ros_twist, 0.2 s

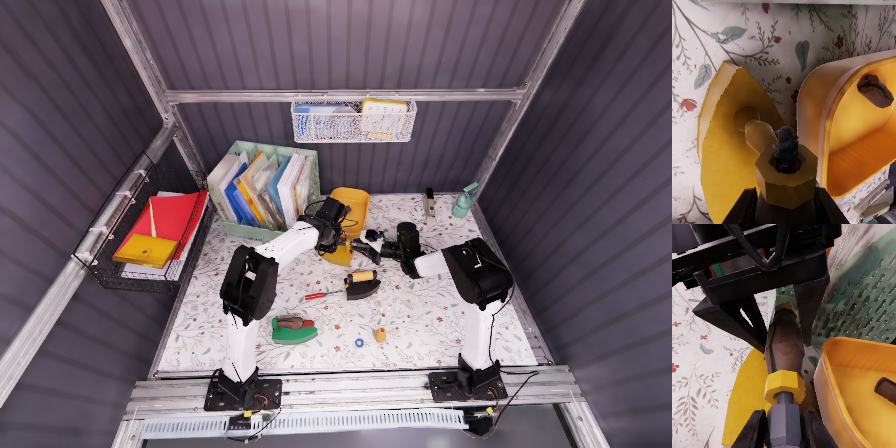R 421 -31 101, 37 90 -23, 91 -31 26, 21. L 449 53 99, 47 -17 -87, 82 -28 50, 34. Camera -118 57 883, 63 -2 -78, -4 -100 0

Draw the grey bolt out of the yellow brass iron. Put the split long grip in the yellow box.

right_twist: {linear: {x: -0.043, y: -0.105, z: -0.002}, angular: {x: 0.00, y: 0.00, z: 0.00}}
right_gripper: {position: 0.009}
left_twist: {linear: {x: -0.004, y: 0.001, z: -0.006}, angular: {x: 0.00, y: 0.03, z: -0.01}}
left_gripper: {position: 0.023}
